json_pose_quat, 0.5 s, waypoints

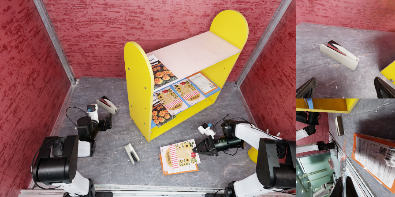R 192 -166 114, -9 90 -43, 5 -43 -90, 4. L 388 305 94, 94 -13 -32, -8 -99 15, 88. Camera -133 64 871, 64 -1 -77, 1 -100 2
{"right": {"position": [0.192, -0.166, 0.114], "rotation": [0.532, -0.845, -0.046, 0.025], "gripper": 0.004}, "left": {"position": [0.388, 0.305, 0.094], "rotation": [0.085, 0.814, 0.009, 0.575], "gripper": 0.088}}

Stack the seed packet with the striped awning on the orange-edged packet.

{"right": {"position": [0.190, -0.176, 0.055], "rotation": [0.430, -0.901, -0.047, 0.024], "gripper": 0.040}}
